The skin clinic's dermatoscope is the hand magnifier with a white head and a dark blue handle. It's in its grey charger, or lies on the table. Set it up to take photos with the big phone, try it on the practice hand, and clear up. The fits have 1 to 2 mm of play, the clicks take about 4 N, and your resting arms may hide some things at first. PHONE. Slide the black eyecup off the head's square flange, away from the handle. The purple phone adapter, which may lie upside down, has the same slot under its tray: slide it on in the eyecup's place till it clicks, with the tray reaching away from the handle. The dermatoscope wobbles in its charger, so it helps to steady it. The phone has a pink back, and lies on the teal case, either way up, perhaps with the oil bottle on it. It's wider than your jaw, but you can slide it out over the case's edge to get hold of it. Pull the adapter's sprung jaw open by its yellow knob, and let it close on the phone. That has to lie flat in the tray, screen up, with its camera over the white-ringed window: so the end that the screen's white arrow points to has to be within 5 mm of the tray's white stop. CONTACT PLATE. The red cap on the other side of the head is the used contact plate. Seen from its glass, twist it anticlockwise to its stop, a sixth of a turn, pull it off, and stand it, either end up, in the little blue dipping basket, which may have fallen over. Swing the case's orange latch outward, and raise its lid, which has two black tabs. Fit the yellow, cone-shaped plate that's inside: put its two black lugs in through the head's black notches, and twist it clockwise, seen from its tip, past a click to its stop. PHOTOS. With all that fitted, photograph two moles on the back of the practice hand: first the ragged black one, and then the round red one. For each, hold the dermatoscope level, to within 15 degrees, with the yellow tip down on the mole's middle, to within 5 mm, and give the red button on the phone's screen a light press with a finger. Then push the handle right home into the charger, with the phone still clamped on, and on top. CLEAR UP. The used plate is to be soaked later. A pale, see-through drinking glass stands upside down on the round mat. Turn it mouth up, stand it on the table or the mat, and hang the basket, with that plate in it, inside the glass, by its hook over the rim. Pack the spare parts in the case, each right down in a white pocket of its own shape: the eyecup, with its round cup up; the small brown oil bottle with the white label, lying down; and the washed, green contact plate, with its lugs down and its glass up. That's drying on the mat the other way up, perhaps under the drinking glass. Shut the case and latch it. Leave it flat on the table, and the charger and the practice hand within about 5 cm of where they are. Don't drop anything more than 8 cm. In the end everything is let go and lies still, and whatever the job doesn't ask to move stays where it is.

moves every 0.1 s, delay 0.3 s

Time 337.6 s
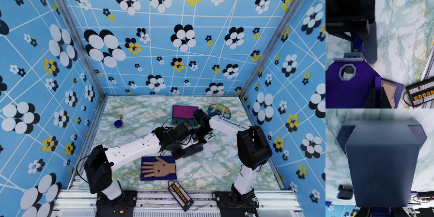C551 R540709351461590484538500408025 L524684330542590515536499407008

L499502499
hold
L499501499
L504503501
L508505503
L509505503
L508505503
L507505503
L508505503
L507504503
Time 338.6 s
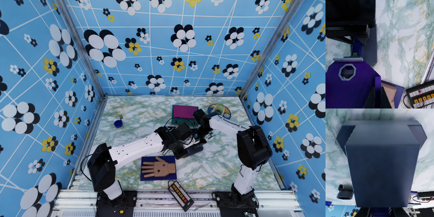C551 R540709351461590484538500408025 L526685331541590515536498407008

L507504503
L507505503
L508505503
L506504503
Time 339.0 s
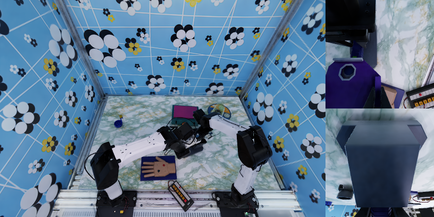C551 R540709351461590484538500408025 L528686331540590514537498407008

L504503502
L504503502
L504503502
L504503502
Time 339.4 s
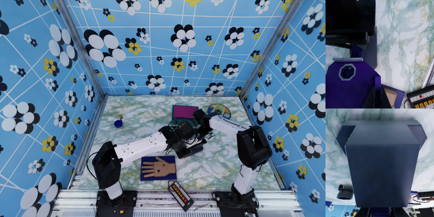C551 R540709351461590484538500408025 L529686332540591514537499407008

L504503502
L504503502
L504503502
L504503502
L504503502
L504503502
L504503502
L504503502
L504503502
L504503502
R500500500500500500522 L502502501500500500519
R500500500500500500522 L500501500500500500519
R500500500500500500520 L500500501500500500515
R502501501 L497497500
R512481505 L491482498501501498500
R521460508 L486466497502503495500
R519462508 L487461499505507489500
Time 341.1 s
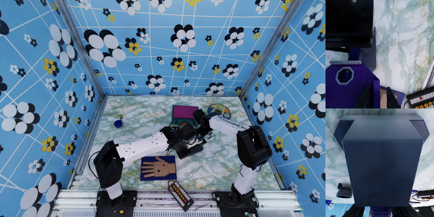C551 R539709350459590483539500408046 L530688332540591514536498407025

R516471506 L490456501507512482500
R516471499505496497495 L494458507510514478505
R517460500510492496495 L498465510512515478505
R517457505513491497500 L504471508511514481500
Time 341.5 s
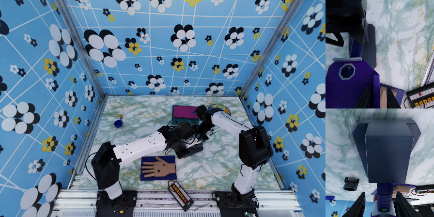C551 R542703353459590483539500408046 L528684331543589514533498406025

R519451508516488496493 L504470512514515479500
R522451508517486495493 L502466517517516477500
R523453511518484493490 L496464526521516476500
R524454512520483492493 L496461531524517475500
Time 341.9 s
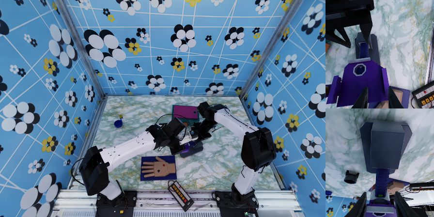C551 R544695353461591485546505411040 L526679334556582514523500403029

R522459513519483491490 L494463535527518476507
R521464515519483491493 L492466536528518477507
R518473512515488493500 L495468525524515481500
R517479514514488492492 L495471524524515483500
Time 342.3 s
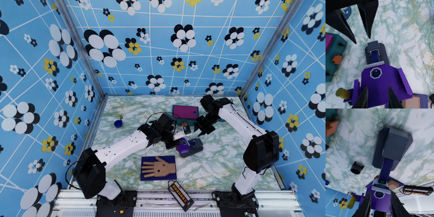C551 R547683357466594493560516422027 L522677344569570517514510402031

R516483517515488492493 L493477527525515484500
R514483520515490492500 L493483525523514486500
R513488524515489492494 L488490530523512487500
R512491528515489491494 L489491529525513488500
